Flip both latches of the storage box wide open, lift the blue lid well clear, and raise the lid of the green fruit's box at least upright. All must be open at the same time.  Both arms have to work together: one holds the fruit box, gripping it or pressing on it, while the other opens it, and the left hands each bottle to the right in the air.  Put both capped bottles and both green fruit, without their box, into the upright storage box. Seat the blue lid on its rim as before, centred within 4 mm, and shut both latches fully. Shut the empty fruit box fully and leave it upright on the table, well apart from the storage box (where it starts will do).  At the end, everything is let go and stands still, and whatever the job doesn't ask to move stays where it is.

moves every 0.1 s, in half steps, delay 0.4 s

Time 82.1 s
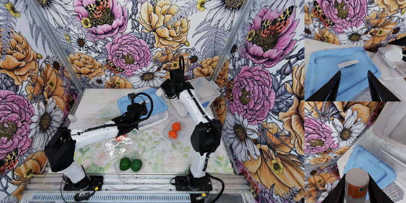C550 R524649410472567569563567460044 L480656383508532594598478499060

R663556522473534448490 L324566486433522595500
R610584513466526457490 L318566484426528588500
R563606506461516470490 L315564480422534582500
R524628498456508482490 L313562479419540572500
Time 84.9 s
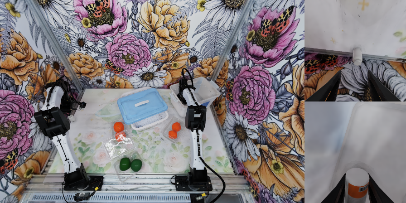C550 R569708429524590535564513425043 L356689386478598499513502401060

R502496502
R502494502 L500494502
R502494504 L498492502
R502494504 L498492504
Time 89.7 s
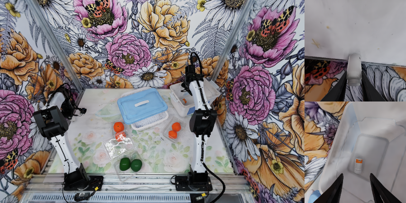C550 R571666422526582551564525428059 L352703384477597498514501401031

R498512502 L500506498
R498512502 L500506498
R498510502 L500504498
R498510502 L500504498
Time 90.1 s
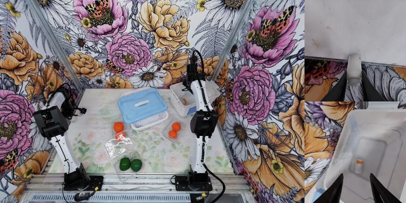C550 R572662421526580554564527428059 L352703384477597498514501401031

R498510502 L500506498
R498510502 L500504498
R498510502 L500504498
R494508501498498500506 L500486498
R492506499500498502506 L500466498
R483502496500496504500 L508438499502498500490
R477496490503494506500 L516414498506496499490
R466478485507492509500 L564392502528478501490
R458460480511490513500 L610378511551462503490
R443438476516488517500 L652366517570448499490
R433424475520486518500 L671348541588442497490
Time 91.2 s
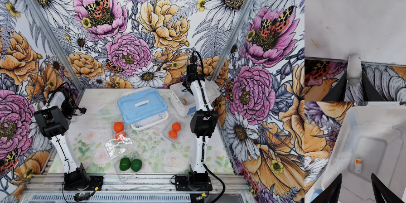C550 R572665421525582552564526428064 L352702383478598495514498401031

R425428471520486520500 L666352554595436488490
R422438468518486522500 L658364551596430478490
R422448468517484524500 L656376549593430465490
R422450468515484525500 L659378544590432455490
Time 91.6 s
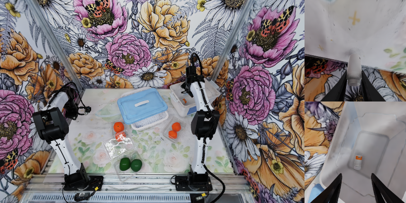C550 R567664418519583553566529431064 L371692380478597506531513406031

R421452470515484525500 L661376544589436443490
R420450468517484526500 L663372542586438435490
R420454466515484527500 L661372540583442425490
R420452466515484527500 L663372540580446418490
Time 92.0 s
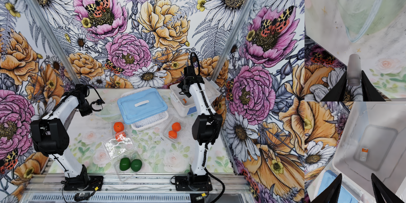C550 R558660413509582557568537437064 L394683382480593530554536424031

R420452468515484527500 L660374536571450410490
R420454466515484525500 L658372534567456403490
R422456466513484525500 L656370535562460397490
R422456466513482527500 L656370531558464394490
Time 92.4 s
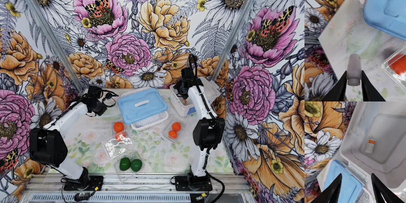C550 R548658408497580560568545443064 L419676385492585552579537452031

R424456465513482527500 L658368528551470388490
R426458463511482525500 L659368526547476383490
R428456465511484525500 L655376525538482382490
R433456469510484523500 L655390523530488382490
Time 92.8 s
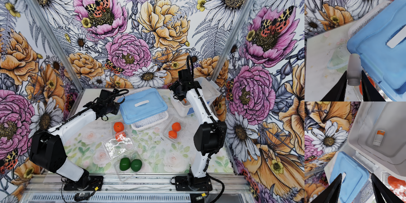C550 R539655403485578561568553449064 L443672387509573567596512474031

R441458470510486521500 L655396521522494381490
R445460471510486519500 L654394517518500380490
R451462473508488519500 L652390511512504380490
R453462475508488517500 L651388507508510381490
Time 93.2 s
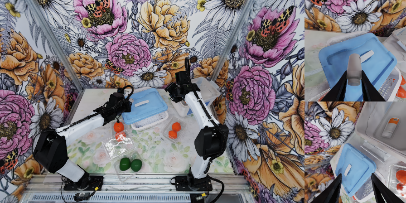C550 R528653398472574561566561456064 L469667390532554578593465486031

R460462478508490515500 L637384504507512389490
R464464478507492513500 L623372504510514395490
R470468481507494513500 L595358503515512412490
R476468482507494511500 L572350501519510426490
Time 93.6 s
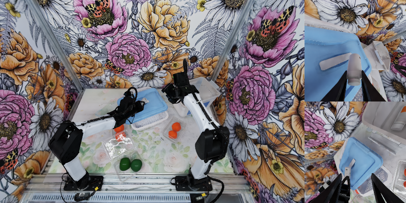C550 R523652396465572560564565459064 L488670392549541577572431491031

R480470486507494509500 L548352497522506443490
R482470486507496507500 L534360495524504457490
R485470487507496507500 L523374492523504468490
R485470487507496507500 L519382492521504472490
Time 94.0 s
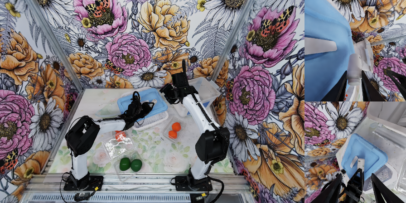C550 R520651395461570559563567461064 L504673393562528573544410497031

R485470487507496507500 L519386492522504476490
R485470487507496507500 L517388492522504476490
R487474489507498505500 L515396492522504480490
R491482493504498504500 L507418491517502484490
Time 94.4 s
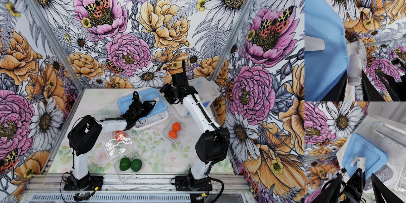C550 R519651394460570559562568461064 L506669394565520573533406497031

R498496498 L499440492513502489490
R500504502 L498456496507500493490
R500508502 L498476498
R502506502 L498496500
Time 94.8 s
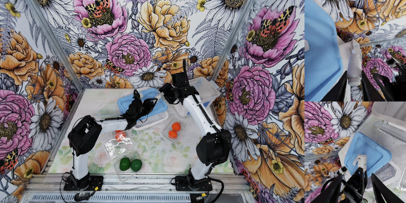C550 R517646393457567561561571465064 L509661394567511573526404491031

R502506502 L498510500
R502506502 L498514500
R502506502 L498514500
R502506502 L498512500
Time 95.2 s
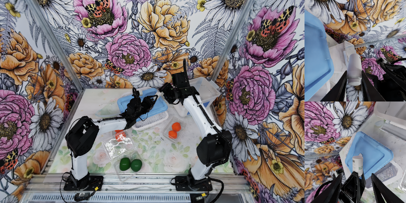C550 R517646393457567561561571465064 L509654393567505574522403486031

R502506502 L498512500
R502506502 L498512500
R502506502 L498512500
R502504502 L498510500
R500504502 L500508500
R500504502 L500506500
L500506500
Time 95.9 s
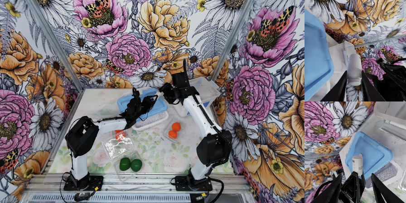C550 R517646393457567561561571465064 L509654393567505574523403487031

L500504500
hold
hold
hold
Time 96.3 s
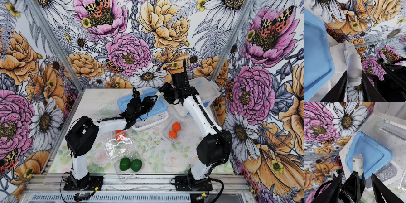C550 R517646393457567561561571465064 L509655393567506574523404487031

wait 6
R491514513
R482532526
R484530526
R479532528
R476526524502502504500
R477522526
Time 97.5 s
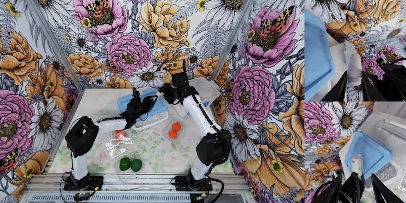C550 R517648394457567560561571464064 L509655393567506574523404487031

R482520520
R484518518
R485514516
R485514516
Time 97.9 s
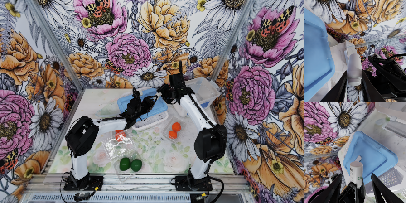C550 R514654398456568559561571464064 L509655393567507574523404487031

R487516515
R487518515
R487516513
R487514511
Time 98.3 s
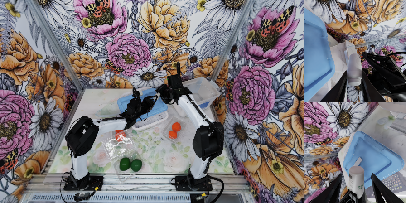C550 R512656400456567560561571465064 L509655393567507574523404487031

R491508507
R492506505
R494504503
R494504503
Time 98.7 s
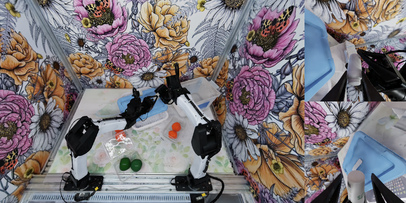C550 R512658402456567560561571465064 L509655393567507574523404487031

R494504501500502500460
R494506501500502500460
R496506500498502500476
R496504500500502502491
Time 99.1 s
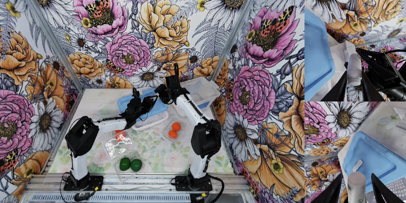C550 R511658402456567560560572465064 L509655393567507574523404487031

R496502500500502500491
R496502502500502500491
hold
L500496500
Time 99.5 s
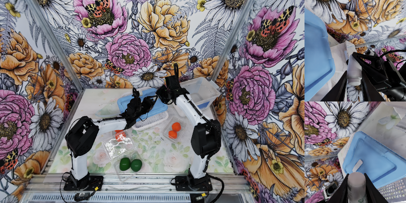C550 R511659402456567560560572465032 L509655393567507574523404487031

L502496500
L502496500
L502496500
L502496500
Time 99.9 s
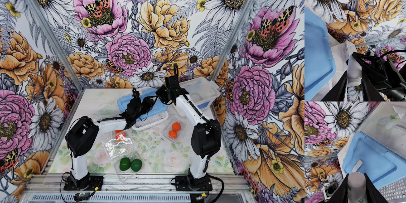C550 R511659402457567561560571464032 L509656393567507574524404488031

L502496500
L502494500
L502496500
L502494500
L502494500
L502494500
L502496498
L504496498502502498522
L504494498502502498522
L502496498502502498516
R504504496 L502498500
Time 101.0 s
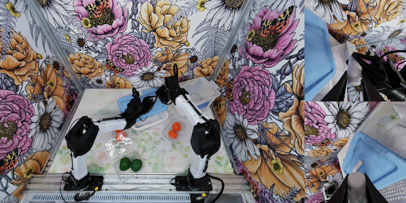C550 R510659403457567561560571464032 L508656393567508574524404488031

R504506496
R504506496
R504506496 L491500491
R504506496 L482498480
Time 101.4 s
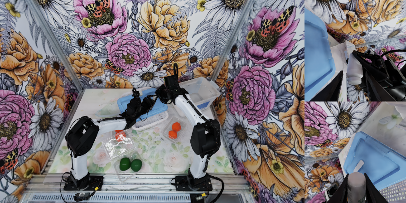C550 R510658403457566561559572464032 L509655393567507574523404487051

R526496501497504494490 L462498460
R547486509497512492490 L444496443498498502500
R595466523496528484490 L422490440502494520500
R637446541498542478490 L408484443508490535500
R670448547497552472490 L397498452510488555500
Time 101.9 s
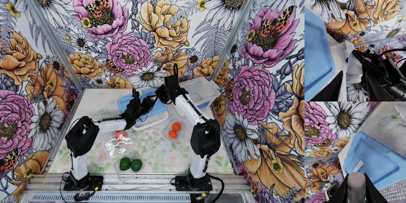C550 R510659403457567561559572464032 L508656392568506573522403486051

R683466544493556469490 L391524459507486570500
R684498536486558465490 L380552468502484582500
R684518534482558466490 L370572469497484589500
R682534530482556466490 L364578463491486593500
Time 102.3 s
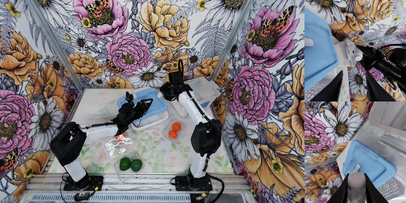C550 R522653406468570564559568456032 L499652381568507573528406482051

R682538530482556466490 L359578458489490596500
R678550528482554466490 L352580450485496596500
R674556529484554465490 L346586443482500598500
R625580522481540476490 L341590438476506597500
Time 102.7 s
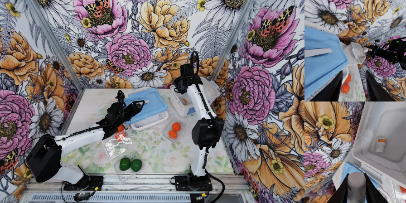C550 R548651415497575566553557438032 L485649375561518577554419476051

R576598517478526484490 L342588429471510593500
R537606508473516493490 L346582425466518586500
R518608502472510499490 L353566418466524580500
R515606492470508501490 L361554415465530570500
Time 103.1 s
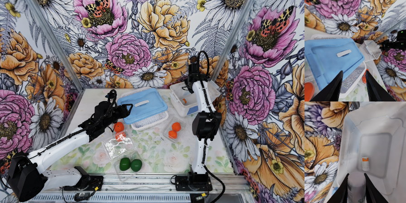C550 R574661421524579557544543421032 L465650370549537579580445476051

R518608482466508501490 L368550411464534562500
R518602480472508501490 L378550410463536552500
R516598480478508500490 L388548407462540544500
R516592478482508500490 L406542409465540534500
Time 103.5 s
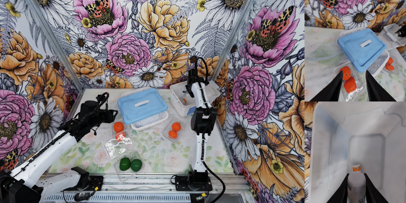C550 R580680423530585542541529413032 L442656364533559573594476476051

R517588486486506501490 L421536413468540525500
R518576494492508501490 L444534423470536519500
R518566494494508501490 L459532432471532513500
R518550496496506500490 L480526440475526507500
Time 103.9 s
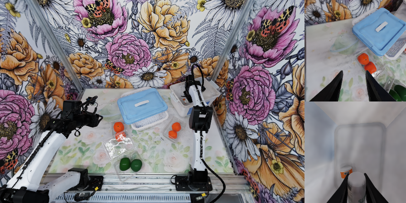C550 R579698420529591528540514410032 L418660356523575562594498467051

R516540498496506500490 L489520447478520502500
R516530498498506500490 L499516454482514500500
R516524494498506500490 L504514461484510498500
R516514494498508500490 L507514465483506496500
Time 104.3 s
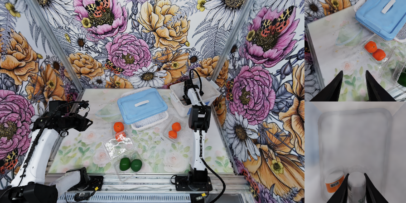C550 R580708419529593523540510409032 L409662350523581554589505455051

R516510494498508500490 L505512467485502495500
R514508495498506500490 L503512468485500495500
R514508495498506500490 L503510470485498495500
R514506495498506500490 L505510471485498495500
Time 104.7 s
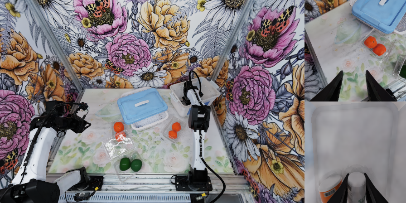C550 R580710420529593523540510409032 L408663349524582551586506450051

R510504497 L506508477489500495500
R504502498 L504506483492500497500
L503504490
R498494500 L501502494
